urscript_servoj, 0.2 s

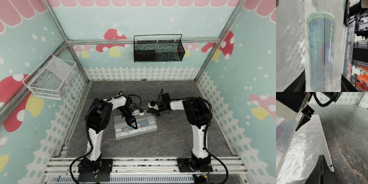R joints 16 127 69 -5 -61 -61, 370 -43 14, -5 90 -44, 100 6 1, 0. L joints -26 124 83 -69 44 52, 241 64 35, -53 -52 -67, -71 -16 68, 54. Camera -58 45 796, 63 0 -77, -1 -100 0
servoj([0.2772, 2.2177, 1.2073, -0.0931, -1.0715, -1.0677]) # right
rq_move(255) # right
servoj([-0.4476, 2.1701, 1.4443, -1.2126, 0.7645, 0.9009]) # left
rq_move(109) # left

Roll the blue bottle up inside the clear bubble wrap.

servoj([0.2753, 2.2273, 1.2036, -0.1195, -1.0340, -1.0702]) # right
servoj([-0.4978, 2.0675, 1.3258, -1.1434, 0.7902, 0.8152]) # left
rq_move(139) # left
